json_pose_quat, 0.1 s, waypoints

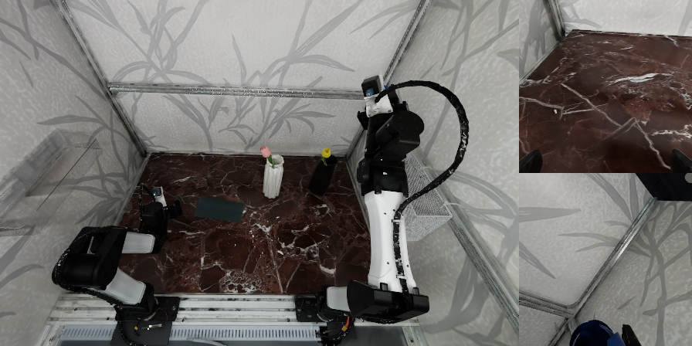R 411 -382 593, 91 -28 31, -42 -70 58, 22. L 384 336 77, 90 25 -36, 25 -97 -5, 93. Camera -86 -54 865, 63 -2 -78, 0 -100 3
{"right": {"position": [0.411, -0.382, 0.593], "rotation": [0.374, 0.577, 0.104, 0.718], "gripper": 0.022}, "left": {"position": [0.384, 0.336, 0.077], "rotation": [0.090, -0.821, -0.088, -0.556], "gripper": 0.093}}

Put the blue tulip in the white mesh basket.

{"right": {"position": [0.411, -0.406, 0.570], "rotation": [0.332, 0.599, 0.061, 0.726], "gripper": 0.017}, "left": {"position": [0.384, 0.336, 0.078]}}
